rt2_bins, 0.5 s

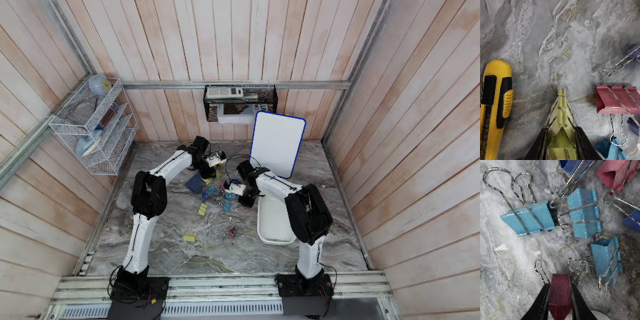R 328 -88 47, 9 22 -97, 93 -38 0, 25. L 489 66 43, 18 -37 -91, -89 -45 1, 26. Camera -115 -60 895, 63 -1 -78, -2 -100 0

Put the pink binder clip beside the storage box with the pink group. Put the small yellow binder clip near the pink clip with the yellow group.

0 110 129 179 128 128 128 255 131 122 135 128 128 128 255
